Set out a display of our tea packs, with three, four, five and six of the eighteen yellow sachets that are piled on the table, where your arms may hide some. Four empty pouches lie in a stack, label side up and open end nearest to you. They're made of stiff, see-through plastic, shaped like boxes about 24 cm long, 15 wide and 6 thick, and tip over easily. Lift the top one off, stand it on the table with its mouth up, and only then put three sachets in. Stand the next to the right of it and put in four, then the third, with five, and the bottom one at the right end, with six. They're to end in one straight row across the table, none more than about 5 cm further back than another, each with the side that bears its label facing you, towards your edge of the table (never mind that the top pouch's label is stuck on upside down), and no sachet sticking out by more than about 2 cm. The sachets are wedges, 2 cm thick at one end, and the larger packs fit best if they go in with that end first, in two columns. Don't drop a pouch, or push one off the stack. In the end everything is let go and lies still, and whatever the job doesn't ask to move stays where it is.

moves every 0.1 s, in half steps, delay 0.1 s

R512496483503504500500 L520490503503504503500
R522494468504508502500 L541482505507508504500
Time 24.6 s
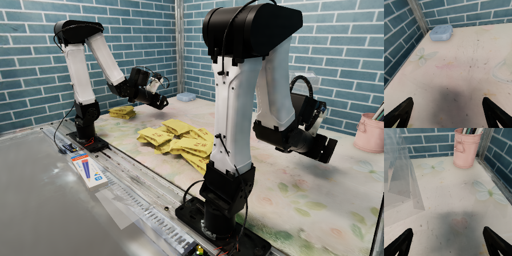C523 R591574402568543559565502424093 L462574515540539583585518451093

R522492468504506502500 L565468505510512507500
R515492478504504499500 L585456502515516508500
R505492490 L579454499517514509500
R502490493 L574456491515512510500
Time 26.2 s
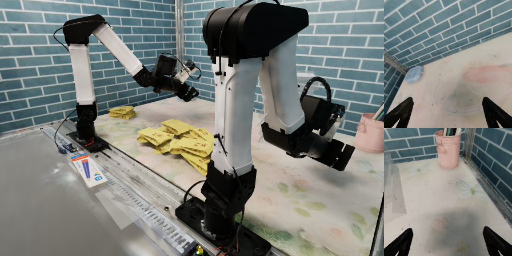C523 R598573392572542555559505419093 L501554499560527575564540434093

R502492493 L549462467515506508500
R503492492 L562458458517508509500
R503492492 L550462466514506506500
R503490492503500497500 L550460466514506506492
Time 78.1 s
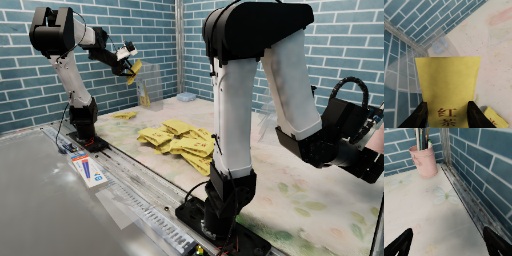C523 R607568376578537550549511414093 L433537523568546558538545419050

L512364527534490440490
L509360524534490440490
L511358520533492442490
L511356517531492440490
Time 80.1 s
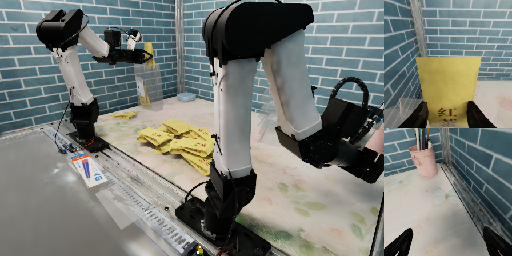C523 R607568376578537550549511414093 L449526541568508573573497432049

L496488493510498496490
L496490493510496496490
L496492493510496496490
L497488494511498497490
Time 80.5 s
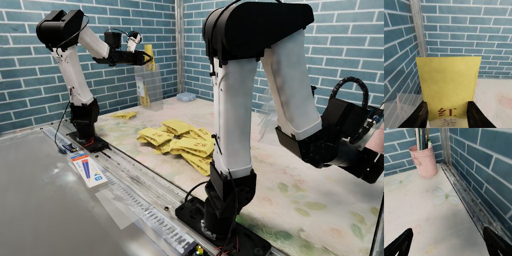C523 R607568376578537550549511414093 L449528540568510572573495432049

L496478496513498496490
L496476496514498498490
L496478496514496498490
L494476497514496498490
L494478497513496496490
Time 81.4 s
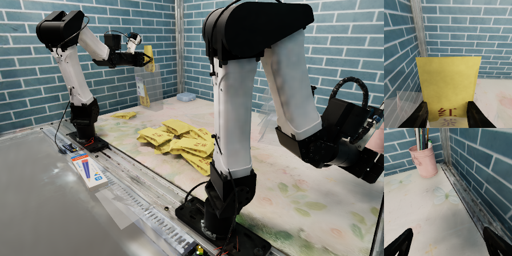C523 R607568376578537550549511414093 L448527539567506574574497433049

L500488500
hold
hold
hold
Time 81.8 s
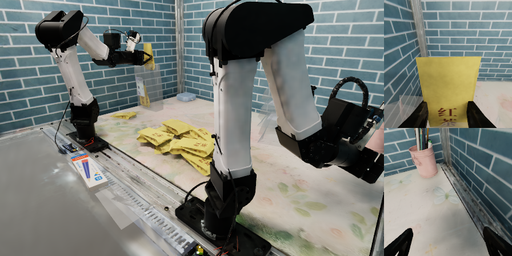C523 R607568376578537550549511414093 L448526539567504574574499433049

L500500500500500500533
L500500500500500500533
L499500501500500500522
hold
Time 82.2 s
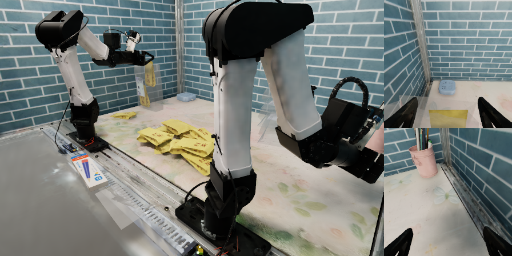C523 R607568376578537550549511414093 L448526539567504574574499433081

hold
hold
L493482493
L486462485
L475458479487492495500
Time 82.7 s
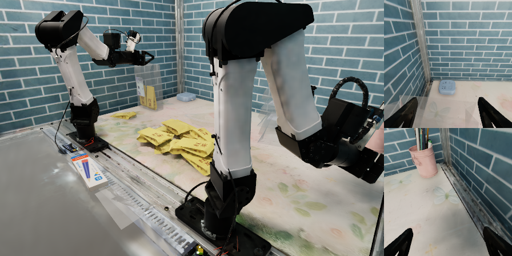C523 R607568376578537550549511414093 L448525539567504574574499433081

L464462476476486492500
L458496479462478489500
L455530485449474487500
L456558489441470487500
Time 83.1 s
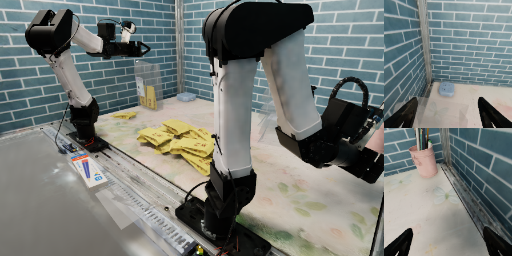C523 R607568376578537550549511414093 L444517534563506578578490438081

L455568490441466487500
L454566486444464487500
L454564483447464487500
L454564480447462487500
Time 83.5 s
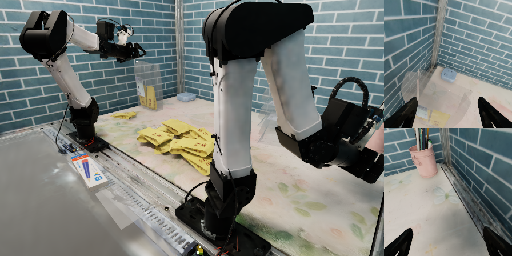C523 R607568376578537550549511414093 L438524532553521582584473453081

L455566479447462487500
L457566478447462487505
L460564475448462489505
L463564475448462489500
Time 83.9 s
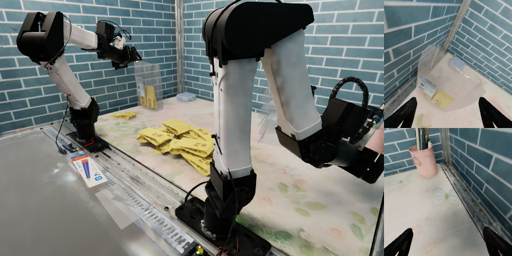C523 R607568376578537550549511414093 L432532529539538584588459477085

L463564472449462490500
L464566471449462490500
L467570468448462491500
L468574467446462493500
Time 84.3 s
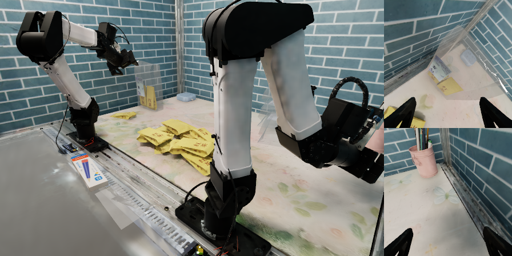C523 R607568376578537550549511414093 L427540526528554580587451503086

L470574465448462494500
L468574464448462497500
L469572461448462497500
L470572460448460497506
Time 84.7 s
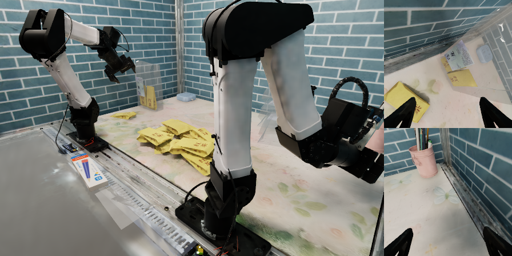C523 R607568376578537550549511414093 L424549522517570569583451528086

L469572458449460499506
L471574458449458499500
L471572458449458499500
L474572461451458497500
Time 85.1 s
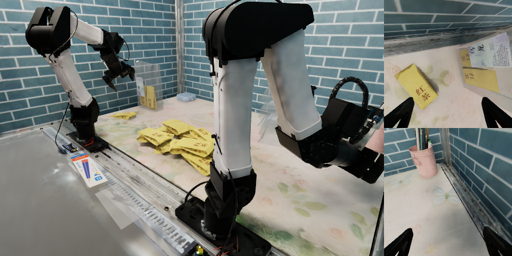C523 R607568376578537550549511414093 L421559517507585552572459556091

L476572463452456496500
L476576465453456494500
L477576467453456494500
L475580468452456496500
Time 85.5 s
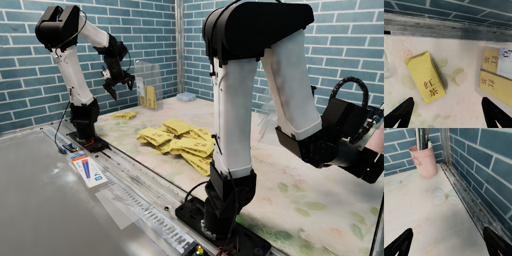C523 R607568376578537550549511414093 L419568515503593537560469573091

L480580470452458496500
L487560471463470496500
L491552470466478499500
L492544471470486501500
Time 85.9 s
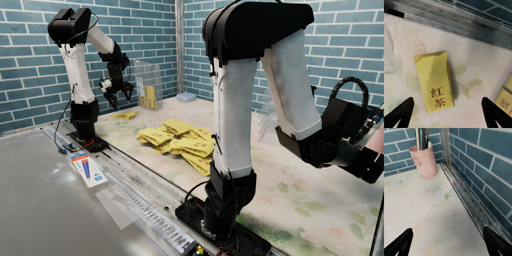C523 R607568376578537550549511414093 L417579514500598520545482588091

L492548474469488502500
L491540473472492502500
L491532473474494502500
L492526474477496502500
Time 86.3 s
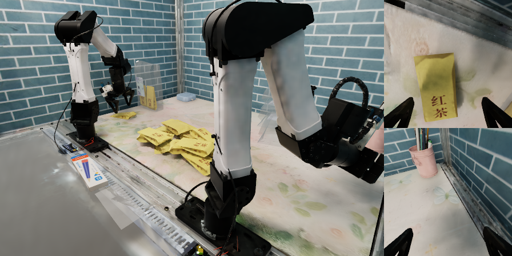C523 R607568376578537550549511414093 L417584514499599513542489590091

L494528476479496504500
L492530474479496504500
L492522474480496502500
L494520476482498504500
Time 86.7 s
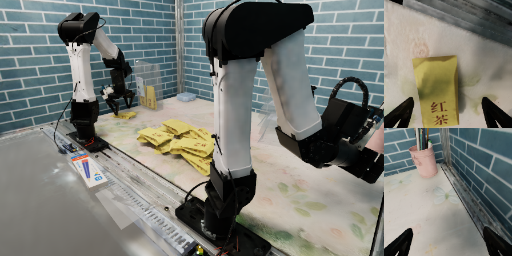C523 R607568376578537550549511414093 L417587513499600509541493591091

L494522479482498504500
L492524477480498502500
L492520474482498504500
L492514474483498502500
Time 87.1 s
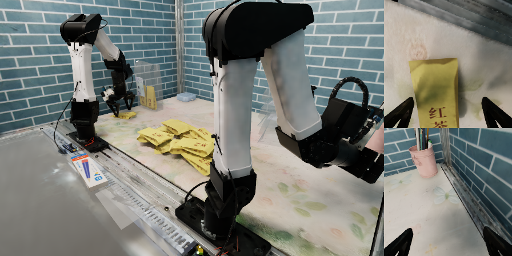C523 R607568376578537550549511414093 L417590514498600506541495591091

L494508476486498502500
L494508476486498502500
L492508474486498502500
L492508474486498502500
L494508476486498502500
L494506479487498501500
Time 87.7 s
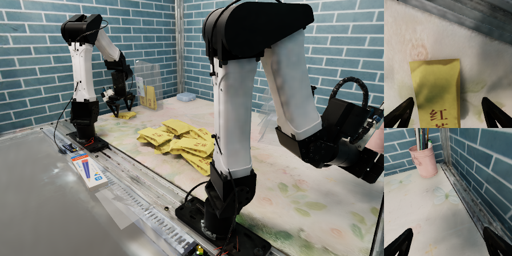C523 R607568376578537550549511414093 L417590513498600504541497591091

L496504484491498503500
L497500491
L499500496
hold
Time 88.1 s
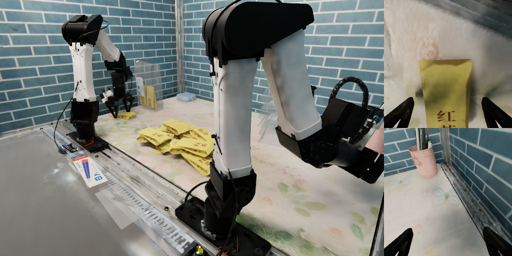C523 R607568376578537550549511414093 L417591511497600499540502592091

hold
hold
L500500500500502500460
L500500500500502500460
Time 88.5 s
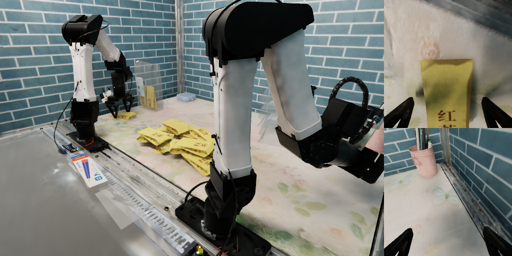C523 R607568376578537550549511414093 L417591511497600499540502592082

L500500500500502500466
L500500500500502500485
L500500500500502500487
L500500503500502500489
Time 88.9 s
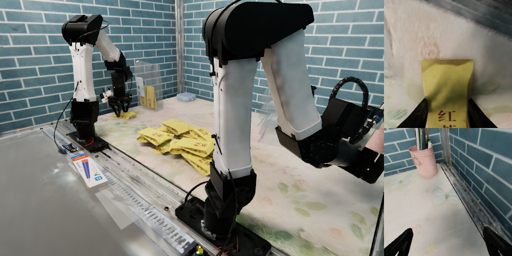C523 R607568376578537550549511414093 L417591511497600499540502592051

L501500501500500500490
L500500500500500500490
L500482500507500499490
L499464501516500499490
L500442506528506498490
L500428508537510498490
L501426516542518501490
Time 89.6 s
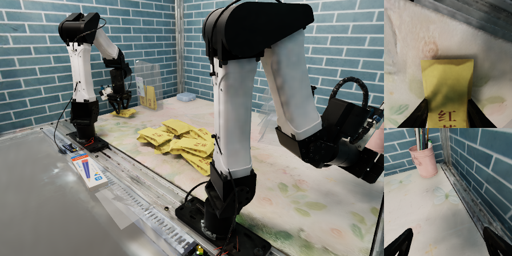C523 R607568376578537550549511414093 L417584511499600509541492591050

L501432524545522504490
L502438528548526507490
L503438530549528508490
L505434534552528509490
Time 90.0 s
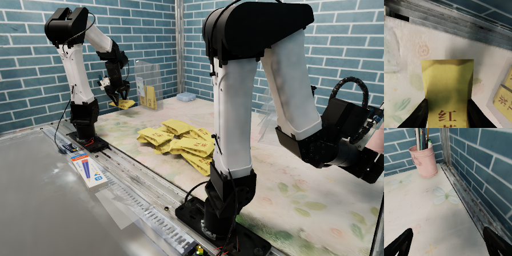C523 R607568376578537550549511414093 L416575513499596527549477584050

L506430538553530510490
L506426541555530509490
L507424543556530510490
L509420541556530510490
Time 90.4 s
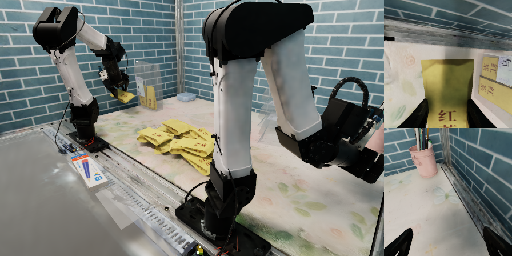C523 R607568376578537550549511414093 L417566516501588547561462570050

L510414543556530510490
L510410543558530509490
L513408543559530507490
L516406540559532507490
